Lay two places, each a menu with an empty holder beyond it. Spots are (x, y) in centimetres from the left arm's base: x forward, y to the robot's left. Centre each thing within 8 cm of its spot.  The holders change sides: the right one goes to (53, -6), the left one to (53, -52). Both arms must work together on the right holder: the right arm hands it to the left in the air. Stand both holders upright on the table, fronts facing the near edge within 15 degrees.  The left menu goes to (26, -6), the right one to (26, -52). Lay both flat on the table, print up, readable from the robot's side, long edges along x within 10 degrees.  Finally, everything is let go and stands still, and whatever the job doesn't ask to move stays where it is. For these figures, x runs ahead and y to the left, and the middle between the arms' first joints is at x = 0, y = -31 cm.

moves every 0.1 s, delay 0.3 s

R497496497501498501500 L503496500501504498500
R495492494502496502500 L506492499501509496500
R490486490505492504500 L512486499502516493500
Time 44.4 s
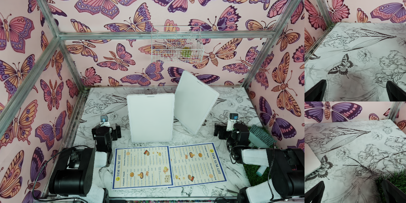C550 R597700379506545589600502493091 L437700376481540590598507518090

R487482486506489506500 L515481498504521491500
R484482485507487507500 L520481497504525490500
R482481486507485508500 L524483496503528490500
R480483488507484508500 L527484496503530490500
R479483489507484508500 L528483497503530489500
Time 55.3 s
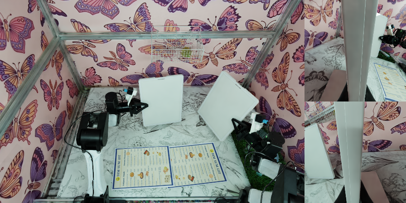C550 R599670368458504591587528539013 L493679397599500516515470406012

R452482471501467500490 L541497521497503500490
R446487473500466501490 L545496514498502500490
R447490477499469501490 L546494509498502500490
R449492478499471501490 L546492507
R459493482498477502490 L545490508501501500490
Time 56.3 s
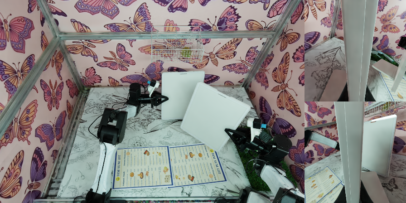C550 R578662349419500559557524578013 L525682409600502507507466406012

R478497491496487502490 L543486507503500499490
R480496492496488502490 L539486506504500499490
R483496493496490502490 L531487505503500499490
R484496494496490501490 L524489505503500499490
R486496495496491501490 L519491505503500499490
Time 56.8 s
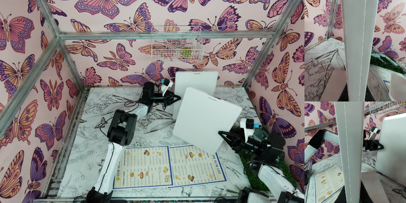C550 R570662346412500548546524585013 L542682410600503505505465407012

R486496495496491501490 L516493506503500498490
R488495496497492501490 L514494504503500499490
R489494497497492501490 L510496503
R489494497497492501490 L507498502
R489494497497492501490 L505501502
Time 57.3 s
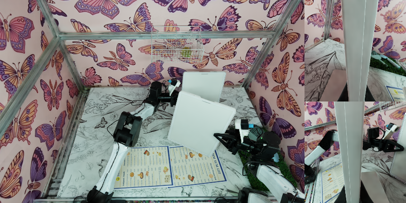C550 R565662344409500541539525589013 L550683411600503503504466406012

R489494497497492501490 L504504502
R489493498497492501490 L504506502
R492493499497494501490 L504506501
R494493501497495501490 L504505501
R497493502497496501490 L504505501
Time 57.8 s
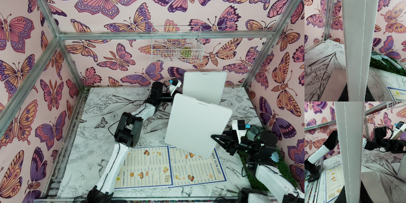C550 R562662342407500536535525590013 L550683411600503503504467406012

R497493502497496501490 L504505501
R497493502497496501490 L504505501
R497493502497496501490 L504505501
R497494502498497501490 L504505501
R498497500498498500490 L503504501
L502504501
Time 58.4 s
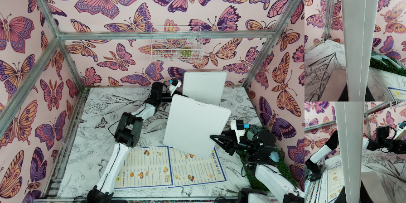C550 R561661342406500533532525591013 L550683411600502503504467406012

L501504501
L501504501
L500504501
L500504501
L500504501
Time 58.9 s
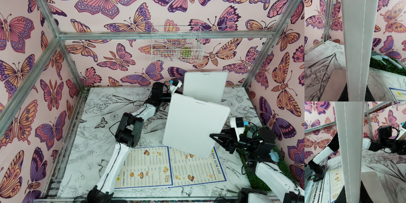C550 R560661342405501532531528591013 L551683411600502503503468405012

L500504501
L500504501
L500503501
L500503501
L500503501
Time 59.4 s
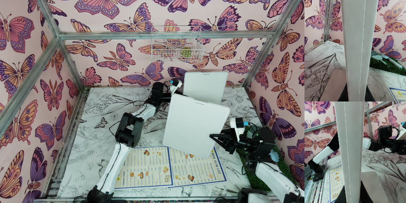C550 R560661342405501532531527591013 L551683411600502503503469405012

L500503501
L500503501
L500503501
L499503501
L499503501
L500503500
L497503501499499500540
L495503500499499500540
L487503499498500500540
L479502495497502500540
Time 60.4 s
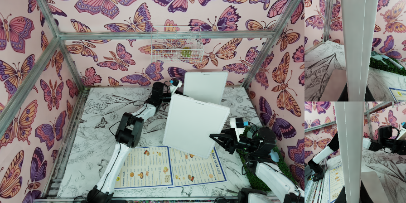C550 R560661342405501532531527591013 L551683412600502504504469405023

L466498493497503500532
L456486492498504499513
L448470489501504497500
L448458483505505496500
L455456471506506496500
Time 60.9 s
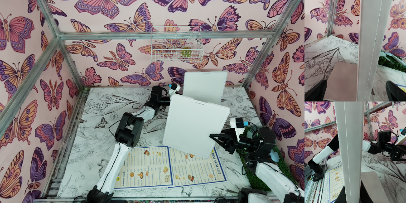C550 R560661342405501532531527591013 L548692412600505507508466407088

L462460462505507496500
L467466456504507497500
L469470454504507497500
L469471454504506497500
L468471455504506497500
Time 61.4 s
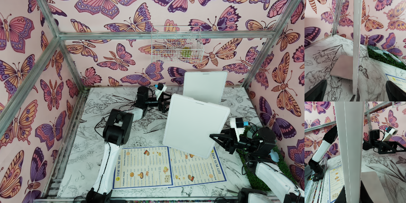C550 R560661342405501532531527591013 L530688407599505510511466407088

L467471455504505497500
L468472455504506497500
L468473454504506497500
L469475453504506498500
L468477452503506498500
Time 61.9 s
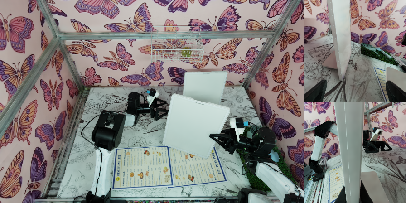C550 R560661342405501532531527591013 L519684393599504511511467406088

L469478451503506498500
L470479451503506498500
L471481450502506498500
L474482448502507499500
L477484446501507499500
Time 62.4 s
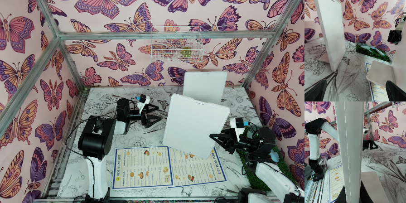C550 R560661342405501532531527591013 L508679379599503512512470405088

L484486444500508499500
L490491441498509499500
R493499504500496500490 L497495441497510499500
R485499507500493500490 L501496441497511499500
R475500513500489500490 L501497455496509499500
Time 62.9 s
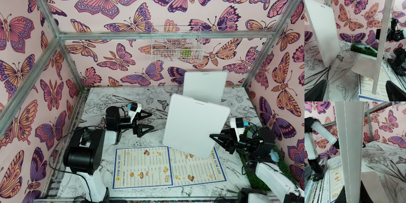C550 R560661342405501532531527591013 L499674362599502511511475404088

R469502516500487500490 L500496469497508499500
R469502517500487500490 L499497480497507499500
R473501516502489500490 L498498483496507499500
R479500513503491501490 L498498483496507499500
R488500508503495501490 L498498483496507499500
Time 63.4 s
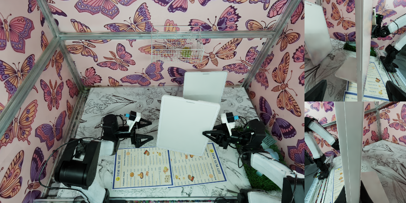C550 R550661346401501516515530594013 L499673352600502508509476403088

R490501505502496500490 L498498485496505499500
R490500504501496500490 L499498488497504499500
R489501505500495500490 L500498494498502500500
R490505505499495500490 L500499498
R492507504498496500490
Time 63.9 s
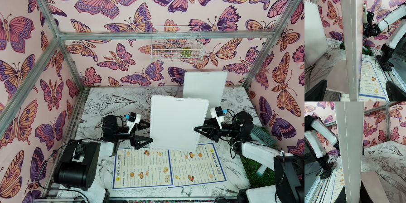C550 R543659350400500507507527596013 L499673348600501503503474404088

R493505503499496500490
R493503502500495500490 L500501502
R493502502500495500490 L500501502
R496503501500496500490 L500500502501500500460
R498504499 L500500502501500500460
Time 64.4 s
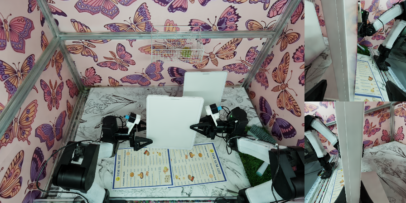C550 R539660352400500502502527596013 L499672347600501502502472404088

R500505498 L500499502501500500460
R500505498 L500499502501500500460
R500505498 L500499502501500500461
R500505500 L500499501501500499480
R501505502 L501499501500500499489
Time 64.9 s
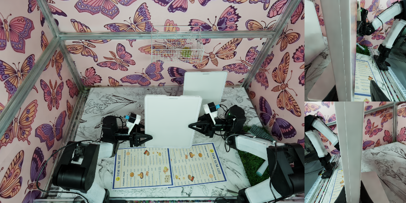C550 R538659353400500499499527596013 L499673347600501502502472404030

R500505502 L500498501500500499489
R500505501 L500498500500500500489
R501505500 L500498500
R501504500 L500498500
R500504500 L500498500
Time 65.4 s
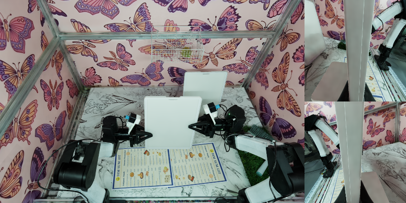C550 R538659352400500497498527596013 L499673347600501502502473404012

R500504500 L500498500
R500504500 L500498500
R501504500 L500498500
R501504500 L500498500
R500503500 L500498500
R500503500 L500498500
R501503500 L500498500
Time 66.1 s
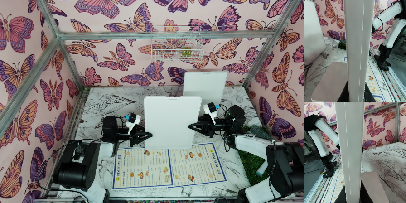C550 R538660352400500497497527596013 L499673347600501502502473404012

R500503500 L500498500
R500503500 L500498500
R500503500 L500498500
R500503500 L500498500
R500502500 L500498500
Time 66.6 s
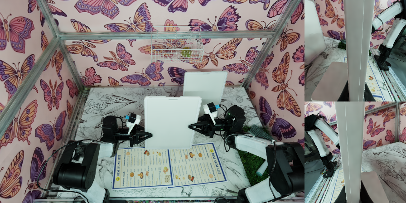C550 R538660352400500497497527596013 L499673347600501502503472404012

R500502500 L500498500
R500502500 L500498500
R500502500 L500498500
R500502500 L500498500
R500502500 L500498500
R500502500 L500498500
R500502500 L500498500
L500498500
R502502500500501500540 L500498500
R503502500500501500540 L500498500
R512501500497504500537 L492498503502497500490
R519498499494507500510 L483497506506493500490
R532497499493514500505 L471499511507489500490
R539493499494518501500 L463503515506487500490
R529494497492514499500 L462510517505488500490
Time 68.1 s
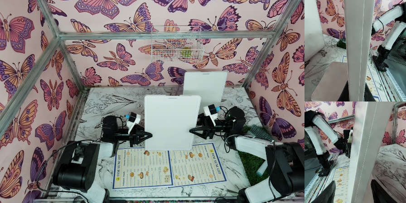C550 R539662353400500501501521598058 L498673347600502503504467406012

R516499497490508498500 L464513517504490500490
R507504497488505496500 L468516519505493501490
R506508496486505494500 L469518521504494501490
R507508496486505493500 L469516524506494501490
R508505496487506493500 L469515527507494502490
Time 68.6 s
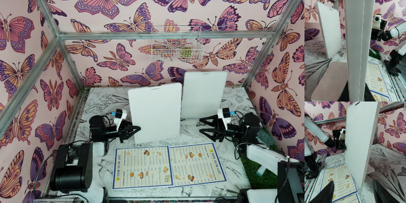C550 R551661353403503523523517596060 L482673357597501524523467408012

R508506495487506493500 L468515527508494502490
R508507494486507493500 L469514526508495502490
R508505494487507493500 L469515525507495502490
R508503495488507494500 L469516525507495502490
R508502494488508494500 L469515525507495502490
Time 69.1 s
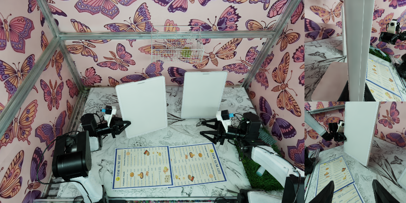C550 R553665352406515531533518593060 L470677368594501534533466412012

R508502494488508495500 L469515525507495502490
R508500494489508495500 L469516525506494503490
R507499495490508495500 L469516525506494503490
R507498495490509495500 L475524520505495503490
R507498495490509495500 L480535516505496502490
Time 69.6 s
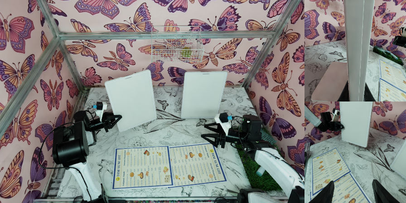C550 R557670351412529538544518588060 L457682380590501544542467415012

R507498495490509496500 L489539507504498502490
R506498495490509496500 L495535502504499502490
R505498494490509496500 L498520499506499503490
R505497494491509496500 L498510499509499504490
R505496494491509497500 L496508500508499504534
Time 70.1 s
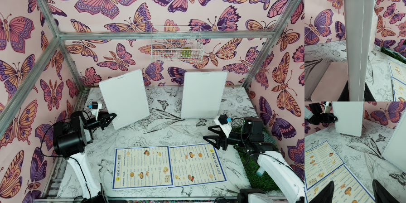C550 R561674351422542546556514582060 L449691387587501549546465418012

R505496494492509497500 L494510501506499504534
R504497494492510497500 L491512501503499502524
R504496494492510497500 L490519499
R505496495492510497500 L488522507495499498500
R506497495492511497500 L486524516494499498500
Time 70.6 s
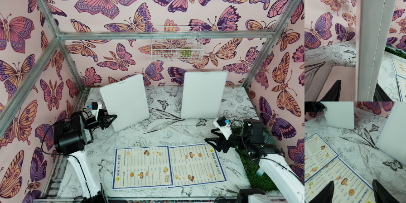C550 R564677349432553551564510576060 L448690389588500548547475415044

R505496495492512497500 L485528525492499497500
R505496495492512498500 L485535528488498495500
R503493496493511501500 L489539519487497494500
R503493497494511502500 L491541518486496494500
R502492497494510502500 L492541518485496494500
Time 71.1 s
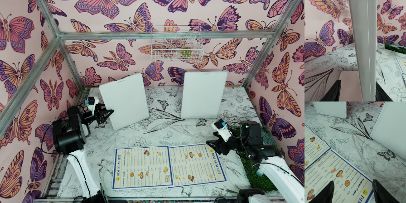C550 R567681348446564554571501570060 L443684396589499546545486412045

R501491497495510503500 L492540522486495494500
R500490497495509505500 L494541516486495494500
R499489497496508505500 L496543514487495494500
R498489497496508506500 L496544513486495494500
R497489497496507506500 L496544514486495494500
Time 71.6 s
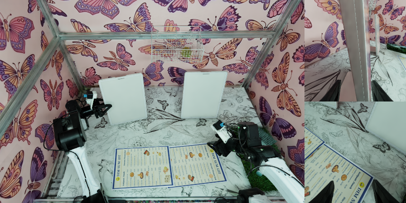C550 R569683347455570556576497565060 L440684403589499545545485412045

R497489498496507506500 L496544513486495494500
R497489498496507506500 L497544513486495494500
R496488498496507507500 L498544513486495494500
R496488498496508507500 L498545513486495494500
R495487498496507507500 L499545511486495494500
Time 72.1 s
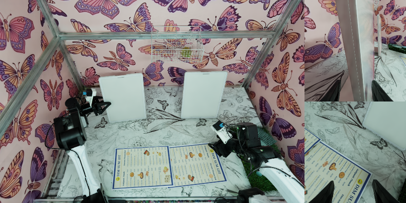C550 R571684347459572556577495563060 L438684407589499545545485412045

R495486498497507508500 L499546508486495494500
R495486499497506509500 L500546506486494494500
R494486499497506509500 L500546505486495494500
R494488499498505509500 L500546505486495494500
R495492498498504508500 L500546505486495494500
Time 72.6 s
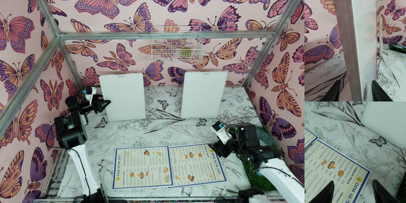C550 R571685346462573556579494561060 L437683409589499545545485412045

R496497497497503506500 L500543504487495495500
R497500498497502504500 L500537503489495496500
L500531501491496497500
L501523499494498498500
L501512499497499499500
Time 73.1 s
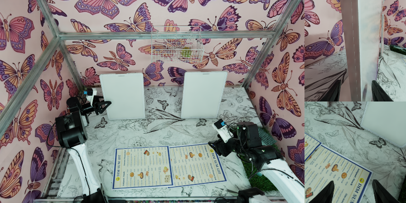C550 R570682346460572557581499558060 L437688411588500547546479414045

L501504498
L501502498
L501501498
hold
hold
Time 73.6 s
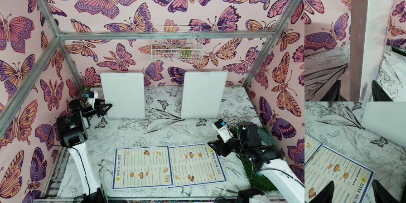C550 R570682346459572556582502557060 L437695411587501550548472417045

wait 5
R502502500499501499493 L492499497501497500500
R503504500497502498493 L483499494501492500500
R505507498494504497495 L471498489500486500500
R508511496492506496500 L460494486501481501500
R510514495490507496500 L462485477501482507500
R512516494489508495500 L472474471503485513500
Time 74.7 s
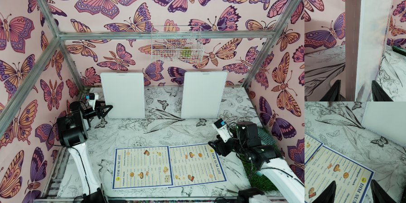C550 R570682346459572556582502557054 L437698409585501552550471419045

R512516494489509495500 L486469466504491518500
R512515493489509495500 L494476462502494520500
R512515493489510495500 L499492457496496519507
R512515493488510495500 L501503452491495517507
R512515493488510495500 L505507451485494516500
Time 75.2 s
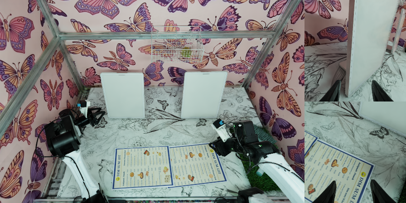C550 R572686345466580550585504553053 L427695398573510567567474431045

R512515492488509495500 L509506451482493515500
R513515492488509495500 L511505454479491514500
R512515491488509495500 L511506456478490513500
R513516491488510495500 L512507458476489512500
R513515491489510495500 L512508459475489512500
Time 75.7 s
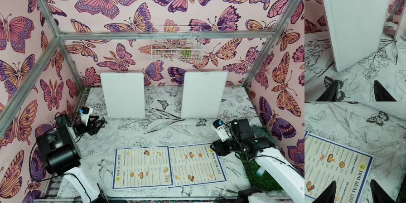C550 R575691344474588541589506544053 L430696379563536569577480440051

R513515491489510494500 L513508459474488511500
R513515491488509494500 L512509458474487510500
R513515491488509494500 L510510457473485510500
R513515490488509494500 L510510456473485510500
R514514489488510494500 L510509456473484510500
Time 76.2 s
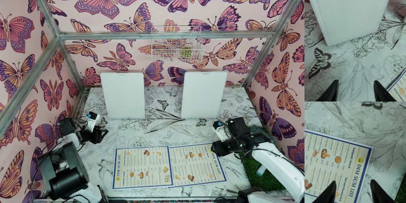C550 R577696343482593532593506536053 L435698365547563562587480455051

R514514489488510494500 L509509454473483510500
R514515490488510494500 L509509453473483510500
R515517489488510494500 L507509452472482510500
R515518489488510494500 L507511452473482510500
R515518489488510494500 L506511451473481511500
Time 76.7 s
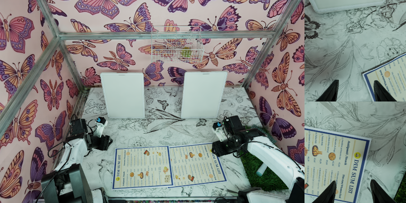C550 R579700341487597522596506529053 L441701352531583547594482470051

R515517489488510494500 L505512454475482511500
R514515490489509494500 L503513458478483511500
R514513490490508494500 L500512464482484509500
R512509490493506495500 L497508473487487507500
R512508490493506496500 L496507477489489506500
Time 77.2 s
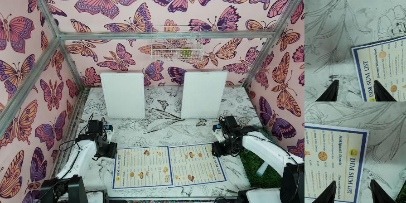C550 R581706340493599511598505521053 L448706337514597522599488487051

R511508490493505496500 L498506480491491505500
R511509489493505496500 L499506481491492505500
R510508489493505496500 L499505482491493504500
R510507490494505496500 L499504484492493504500
R510507490494505496500 L499503484493493504500
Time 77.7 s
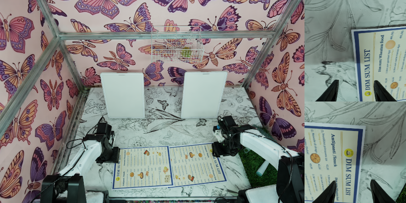C550 R583709340495600507598504517053 L449709330506599510600494498051

R510508490494505496500 L499503484493494504500
R511507490494505496500 L498503483493494504500
R510506491494504496500 L497502485494495503500
R510505491495504496500 L496500488495496503500
R509504491496503497500 L496498490497496502500
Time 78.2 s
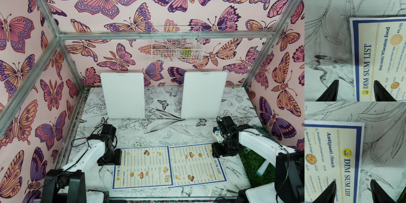C550 R583711339496600504599503515053 L450712327502600503600498503051

R509503491496503497500 L496498491497497502500
R508503491496503497500 L497497491497497502500
R507503491496503497500 L497497491497497502500
R505503492496502498500 L497497493498498502500
R504503493497501499500 L498497495
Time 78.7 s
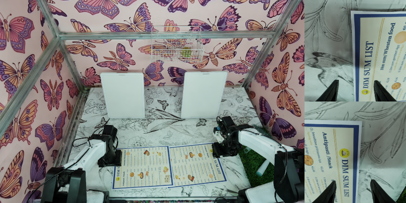C550 R584711339498600503599502513053 L450713326501600500600499505051

R502502495 L499498498
R501502496
R500502497
R500502497
R500501498
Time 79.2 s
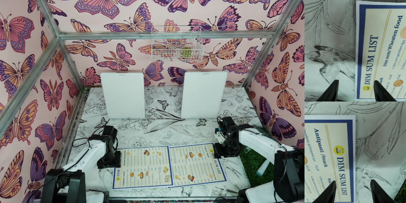C550 R586712338499600500599501511053 L450712324500600499600501507051

hold
hold
hold
R499503500 L501502501
R499506500 L502505501
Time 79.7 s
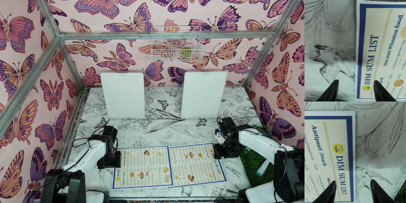C550 R586712337499600499599501511053 L450712324499600498600501507051

R499508500 L502508502
R499506502 L502506503
R498506504 L502507504
R498507505 L501509504
R498509505 L501511503
R498510505 L501512503
R498510505 L501511504
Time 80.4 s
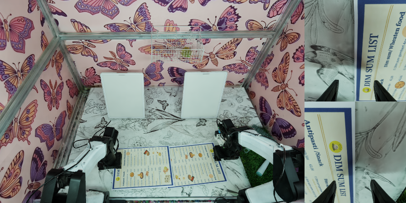C550 R586715336500600498599501511053 L450714323499600499600501506051

R498507506 L501508505
R498507506 L501508505
R498507506 L501509505
R498509505 L501511503
R500500500500500500500 L500500500
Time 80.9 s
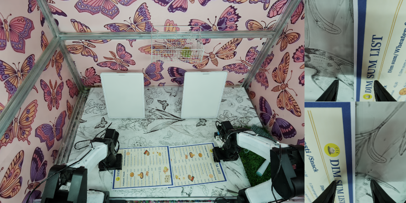C550 R586718335500600498599501511053 L450717323499600498600501507051

R500500500 L500500500
hold
hold
R500503501 L500503500
R500505501 L500505501
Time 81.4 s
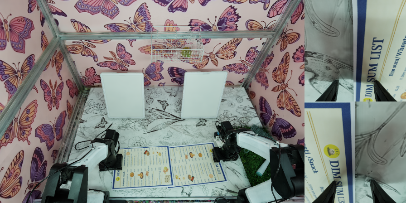C550 R586718335500600498599501511053 L450719323499600499600501507051

R500505501500500500460 L500505501500500500460
R500505501500500500460 L500505501500500500460
R503505500500500498466 L497505500499500502468
R500506500500500499485 L499505499498500500487
R498506499500500501493 L501505499499500499493
R498505499500500501493 L502504499499500498493
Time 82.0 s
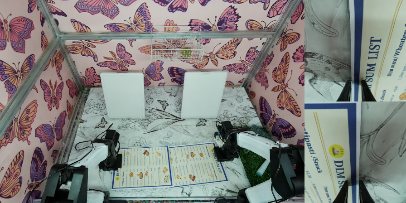C550 R587718336500600498599500511012 L450719323498600500600502506011

R498505499500500501493 L502504499499500498493
R498495501 L502494501
R498485503 L502484503
R498485503 L502484503
R498487504 L502486504
R497489505 L502491503
R497490506 L502493503
